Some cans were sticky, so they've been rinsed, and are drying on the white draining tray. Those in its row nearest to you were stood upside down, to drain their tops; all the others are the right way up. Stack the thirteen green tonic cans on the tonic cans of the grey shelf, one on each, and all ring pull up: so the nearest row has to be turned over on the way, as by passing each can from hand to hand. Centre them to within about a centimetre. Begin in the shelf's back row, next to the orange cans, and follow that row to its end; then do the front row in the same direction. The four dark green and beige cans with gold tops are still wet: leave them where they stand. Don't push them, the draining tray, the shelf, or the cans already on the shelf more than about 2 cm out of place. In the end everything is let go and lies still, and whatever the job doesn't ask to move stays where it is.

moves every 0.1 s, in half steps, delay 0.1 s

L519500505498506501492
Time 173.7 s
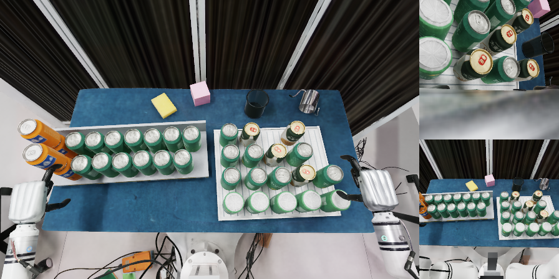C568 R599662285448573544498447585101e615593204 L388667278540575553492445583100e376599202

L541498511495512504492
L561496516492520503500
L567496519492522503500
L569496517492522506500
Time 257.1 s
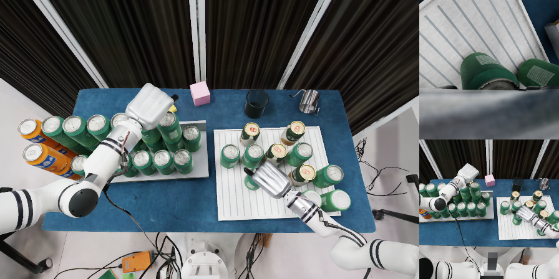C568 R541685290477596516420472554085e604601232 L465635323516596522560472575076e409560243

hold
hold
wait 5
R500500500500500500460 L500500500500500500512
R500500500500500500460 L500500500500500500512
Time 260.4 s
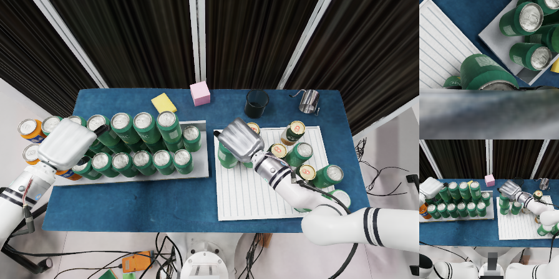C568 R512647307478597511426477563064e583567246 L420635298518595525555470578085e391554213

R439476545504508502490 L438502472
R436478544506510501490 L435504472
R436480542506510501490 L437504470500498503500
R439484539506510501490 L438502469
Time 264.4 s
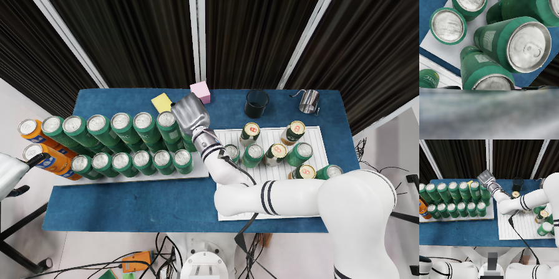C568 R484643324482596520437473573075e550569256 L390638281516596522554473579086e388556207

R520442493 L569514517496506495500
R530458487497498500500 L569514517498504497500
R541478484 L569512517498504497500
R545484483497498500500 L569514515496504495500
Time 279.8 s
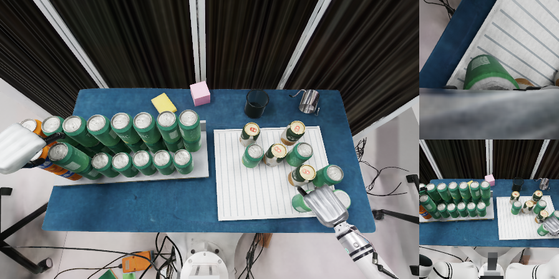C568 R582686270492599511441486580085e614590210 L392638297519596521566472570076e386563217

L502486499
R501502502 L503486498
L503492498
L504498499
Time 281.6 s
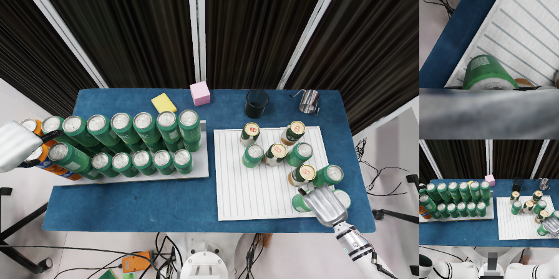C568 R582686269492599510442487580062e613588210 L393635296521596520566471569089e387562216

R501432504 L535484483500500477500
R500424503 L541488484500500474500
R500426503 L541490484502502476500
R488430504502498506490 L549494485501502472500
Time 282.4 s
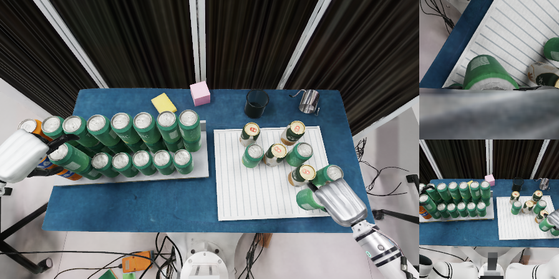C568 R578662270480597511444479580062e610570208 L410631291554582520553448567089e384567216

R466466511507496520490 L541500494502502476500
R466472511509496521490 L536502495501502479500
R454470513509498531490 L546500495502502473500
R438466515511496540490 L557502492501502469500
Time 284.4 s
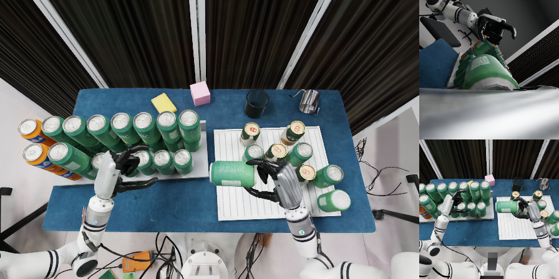C568 R522638281401501515509424564062e600627220 L465632284599498515489423563089e390621226

R451476505505498529490 L559500495498500481500
R458478505504498522490 L556500494499502486500
R464480502503498518490 L552502495499500488500
R480486500503500510490 L532502498500500493500
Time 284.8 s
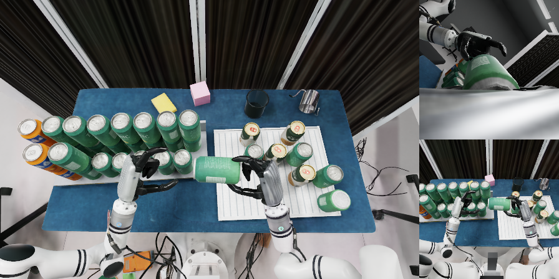C568 R512635282402486513519425563062e591636223 L476632283598488515481425563089e397631227

R484490499502500506490 L527502499
R486490501 L528502501
R486490501 L527500499
R488492501 L520502500
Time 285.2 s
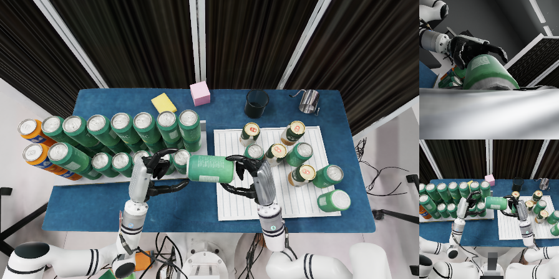C568 R509635282402484513521425563062e588638223 L481632283598487515480425563089e401635228

R490492500 L518502501
R492492499 L518502501
R494492499 L514502499
R494492499 L513502500
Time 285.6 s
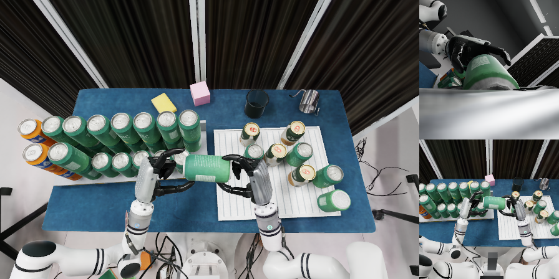C568 R507635282402484513521425563062e587639224 L485632283598486514480425564089e404636229

R493492498 L516502501
R493492498 L516502501
R496492498 L508502501
R500492500
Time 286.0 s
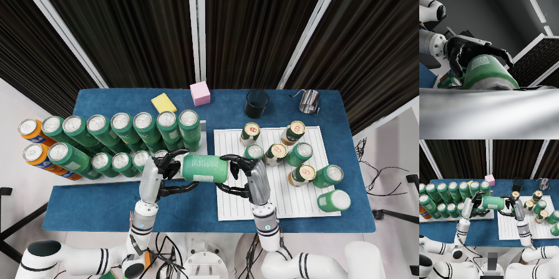C568 R506635282402484513521425563062e586639224 L487632283598486514480425564089e405637229

R502492499
R502492499
R502494499
hold
hold
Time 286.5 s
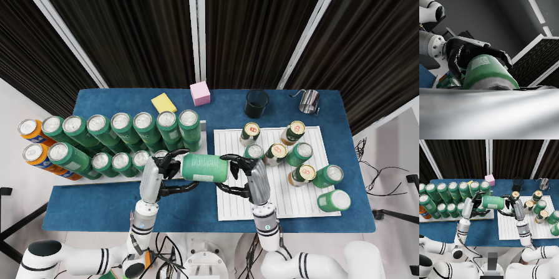C568 R506634282402483513521425562062e586639224 L487632283598486515480425564089e405637229

hold
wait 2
L500500500500500500460
L500500500500500500460
L500500500500500500460
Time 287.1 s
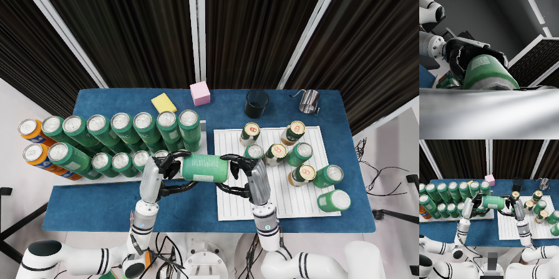C568 R506634282402483513521425562062e586639224 L487633283598486514480425564064e405637229

L499498498502500499460
L499498498502500499460
L500498500500500500460
hold
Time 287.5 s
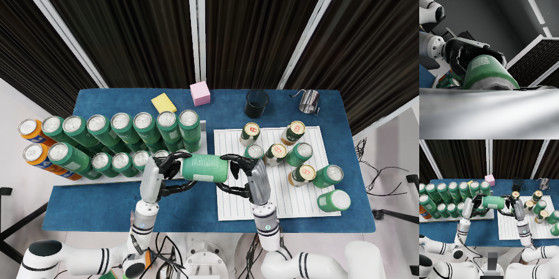C568 R506634282402483513521425562062e586639224 L487633283598486514480425564064e406638229

hold
hold
hold
R500502500501500502537
R500502500501500502537
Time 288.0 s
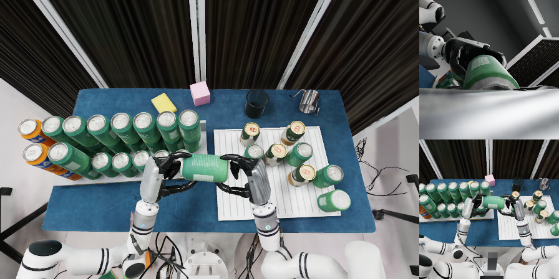C568 R506634282402482513522425562063e586639224 L487633283598487514480425564064e406637229

R498500501500500500523
R497506502499500498507
R500506503
R501504502
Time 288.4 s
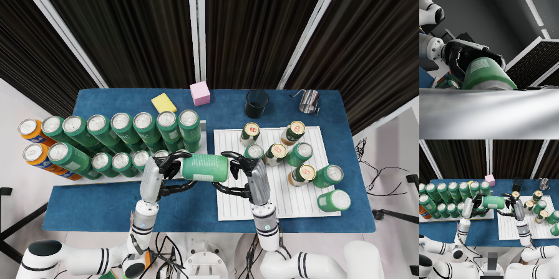C568 R506633282402482512522424561085e586639224 L487633283598487514480426564064e405637229

hold
R520502500 L493498498
R542504498 L487498500
R562506498 L477498500
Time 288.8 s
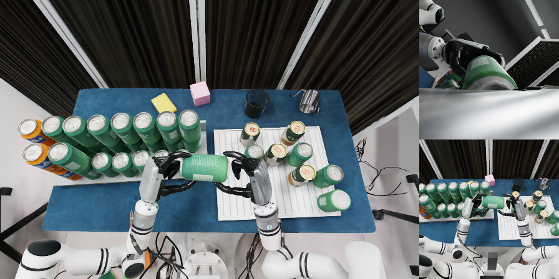C568 R510633282403481512522425562085e589638223 L486633283598486514480426564064e404637229

R568510496499500496500 L473500501
R569514495500502490500 L467500503500498507490
R566514494500502487500 L464502505501498512490
R566518494499502483500 L458502507501500517490
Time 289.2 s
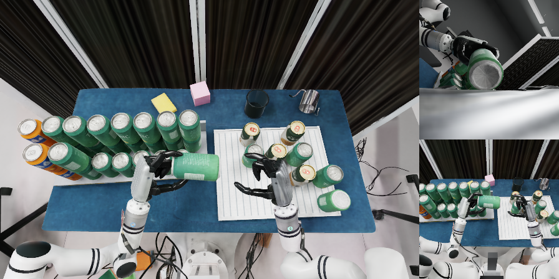C568 R524635281402486513519424562085e596632220 L479632284598490515482425563064e399632228

R568520493499504478500 L455504507499498521490
R567524492496504475500 L449504509500496526490
R564524491495504471500 L446508512499496528490
R563526490496504468500 L441508515499496531490
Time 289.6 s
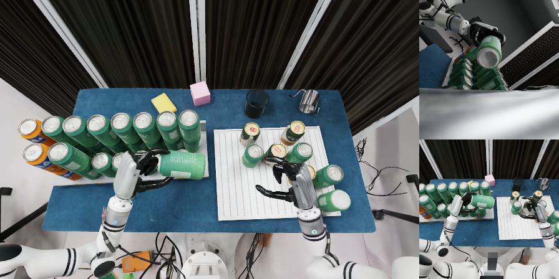C568 R538640280401503516508423563085e604622216 L470633285598507517495423563064e390621228

R563528490494504466500 L440508514497496532490
R563530490493504465500 L437508513497494535490
R561530488495504464500 L434510513497494538490
R561530488495504464500 L434508513498494540490
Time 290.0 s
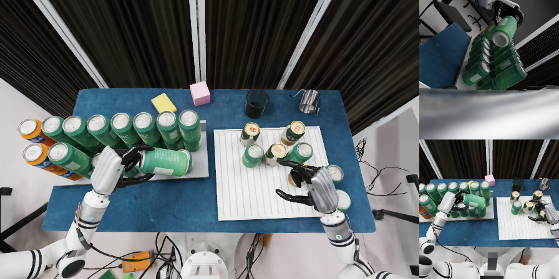C568 R550645278406527519492425566085e610611213 L458635288593531519512425565064e383604226

R561532488493504465500 L434508513498494540490
R560532489492504463500 L436506512497494538490
R560530489493504462500 L436506512497492538490
R559528488495504464500 L437506510498492540490
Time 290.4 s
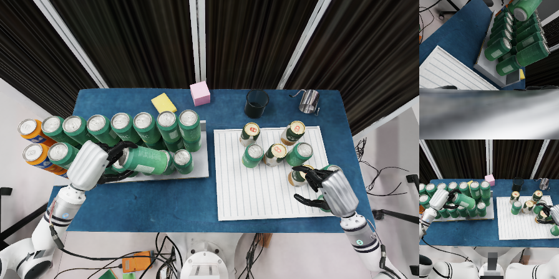C568 R563651277417551520475433570085e613600210 L445636290580556522530432567064e381587223

R559530488493504465500 L437508510497494538490
R560530489492502463500 L436506512497494538490
R561530488492502463500 L436506512495494539490
R561530488493504462500 L436506512495494539490
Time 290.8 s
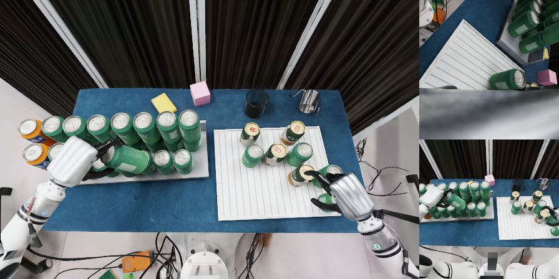C568 R575657275433572519461444573085e614591209 L433638292561576522545444570064e383573220

R561530488493504462500 L435508514497494538490
R560530486493504465500 L435510514498494537490
R560530486493502465500 L437510513498494537490
R559530488492502466500 L443512514497494532490
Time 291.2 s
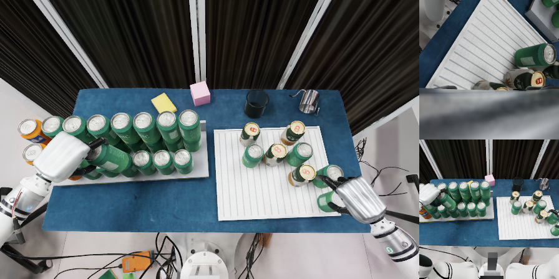C568 R587663273455587518450459576085e614585208 L422640293538590521556460573064e386563218

R555528490493502468500 L448512517499494528490
R548524491494502472500 L455514517500494523490
R544522491494502476500 L462516517499496518490
R526512495496502485500 L476510511499498511490
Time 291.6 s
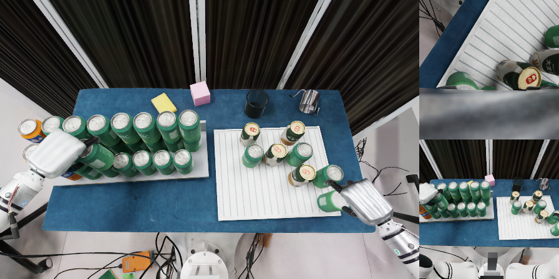C568 R597668271474595515444473578085e613581207 L414644296522595521560470574064e388560217

R523512497497502487500 L481510512500498507490
R525512496497502487500 L483514513502498506490
R522512496496502488500 L483514513501498504490
R519510498497500490500 L486510508
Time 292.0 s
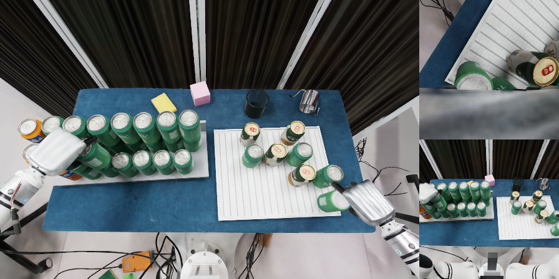C568 R602671271482598513443479580085e613580207 L412646298518596521561472574064e388561218

R516508498498500491500 L488510504
R515510496498500491500 L490510503
R512508496498500494500 L490508503
R513508497498500494500 L490508503
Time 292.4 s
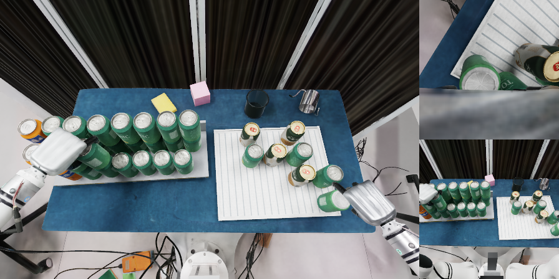C568 R604672270487598512442483580085e613580208 L411648298518596520561473575064e387563219

R514508499498500491500 L490510503
R513508497498500491500 L491510502
R508504497 L493504500
L494500502
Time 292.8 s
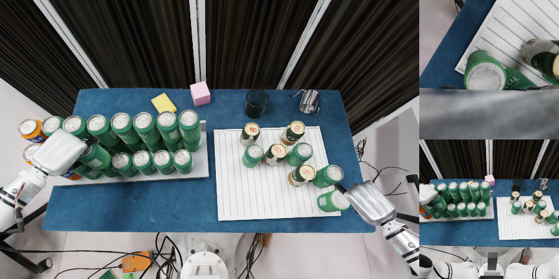C568 R606673270492599512441486580085e613580208 L410650298518596520561473575064e387564220

L492498503
L492498503
L492498503
L496500501
hold
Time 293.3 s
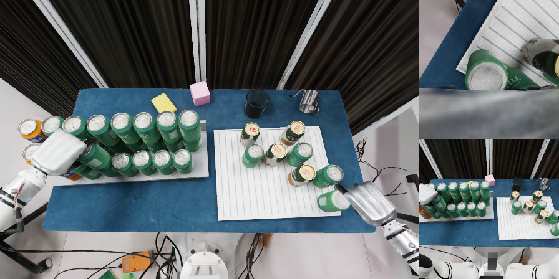C568 R606673270492599511441486580085e613580208 L410650298518596521561473575064e386565220

hold
R500514500 L498500501501498502526
R500526500 L498500501501498502526
R497536500 L502500499499500498519
R500538500 L500504497497500500505
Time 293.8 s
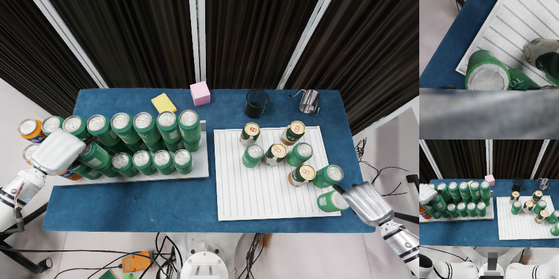C568 R606678270493599511441487580085e613583208 L410649299518596522560472575075e386565220

R498534501 L499504498
R498530501
R498524501 L502484499
R500520500 L502464499
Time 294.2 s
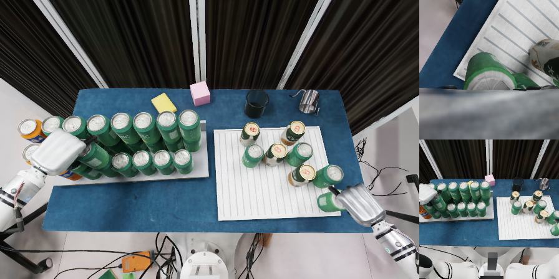C568 R606684270492599511441487580085e614589208 L409648298517596521560473575075e387563219

R500512500 L500458500
R500506500 L500466500
R500502503 L500474500
R498502501 L502478499
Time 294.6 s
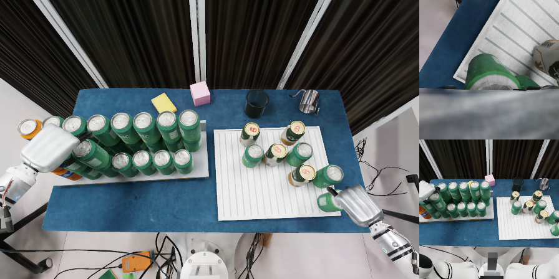C568 R606686270492599511441487580085e614591208 L409641299517596521560473575075e390558217

R498502501 L502482499
R498502501 L502484499
R501502502 L503486500
R500504500 L503486500
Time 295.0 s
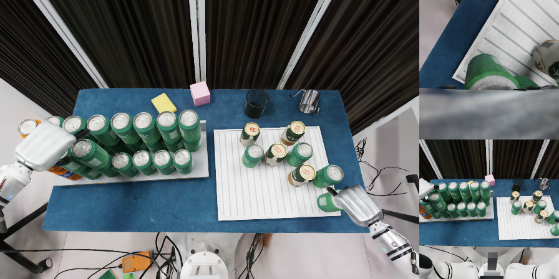C568 R606686270492599511441487580085e614591208 L409637298517596521560473575075e391555215

L502486499
L502490499
hold
hold
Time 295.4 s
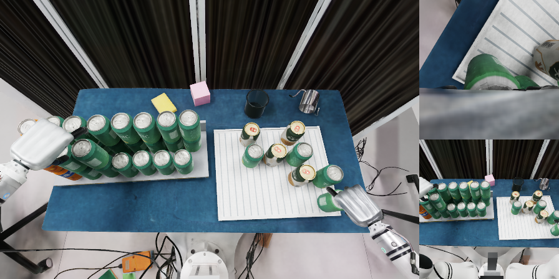C568 R606686270492599511441486580085e614592208 L409636298517596521560473575075e392554214

hold
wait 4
R500500500500502500460 L500500500500500500516
R500500500500502500460 L500500500500500500516
R500500500500500503460 L500500500500500500509
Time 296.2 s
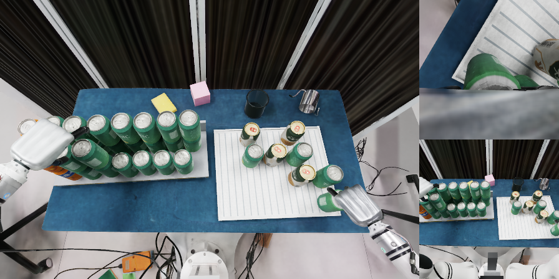C568 R606686270492599512442486580062e614592208 L409636298517596521560473575088e392553214

R500500500498500501460
R500500500500500500460
R500500500500500500460
hold
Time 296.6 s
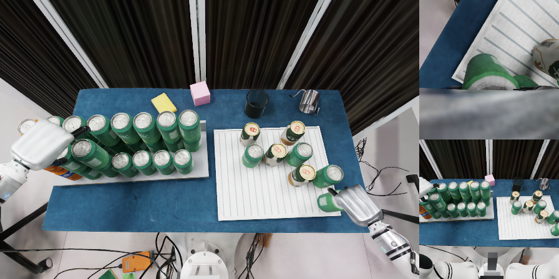C568 R606686270492599511442486580062e614591208 L409636298517596521560473575089e392554214

R500480500 L511496494501502494500
R500458500 L520492487500502487500
R501434504 L531492484501502482500
R501424504 L538494483502504476500
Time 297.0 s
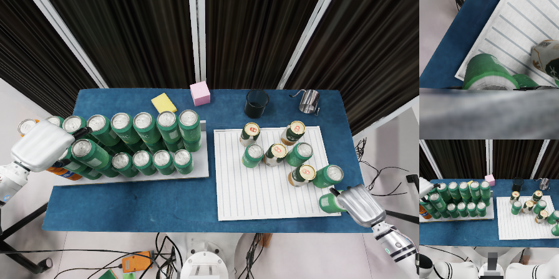C568 R606680269492599510442487580062e613585208 L413634296525595521559468574089e391554214

R501428504 L538496483500504477500
R487430500502498506490 L542498485502506476500
R475430494503498513490 L552498485502508470500
R479444496503498510490 L541502488500506477500
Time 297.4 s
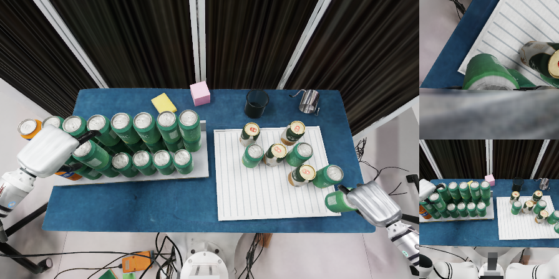C568 R604666269487599510442484580062e611575207 L423633293543588521555456571089e389558216

R468456502506498518490 L538502491500504477500
R451460502508498530490 L548502491501506472500
R438462505510496535490 L553504490501506469500
R435468507508496537490 L551504491501506469500
